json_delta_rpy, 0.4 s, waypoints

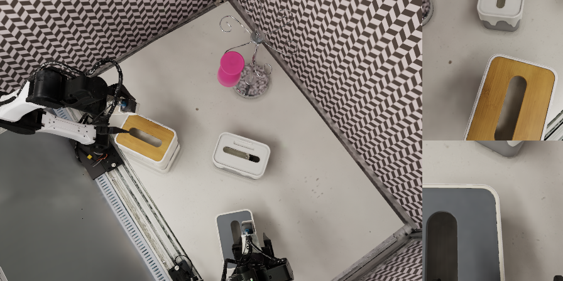R 250 -272 189, 41 48 -77, 88 -43 20, 68. L 140 211 349, 51 -36 -78, -67 -74 -9, 94. Camera 139 -219 1380, 15 22 -96, 83 -56 0

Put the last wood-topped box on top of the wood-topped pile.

{"right": {"position": {"x": -0.1, "y": 0.0, "z": -0.2}, "rotation": {"roll": 0.0, "pitch": -0.1, "yaw": 0.0}, "grip": 0.74}, "left": {"position": {"x": 0.8, "y": -0.5, "z": 1.9}, "rotation": {"roll": -0.4, "pitch": -0.3, "yaw": -0.3}, "grip": 1.00}}
